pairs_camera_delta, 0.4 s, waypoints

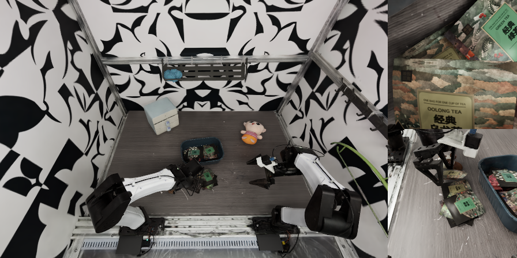R 256 196 738, -91 20 35, 7 -78 63, 86. L -12 276 839, 22 39 90, 91 25 -33, 80. Camera 883, 0 -63 -78

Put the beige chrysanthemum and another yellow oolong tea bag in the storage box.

R: position x=+0 y=+0 z=+0 rotation rx=-0.1 ry=+0.0 rz=+0.0 grip=+1 | L: position x=+47 y=-117 z=-36 rotation rx=-2.4 ry=-8.5 rz=-11.7 grip=-1
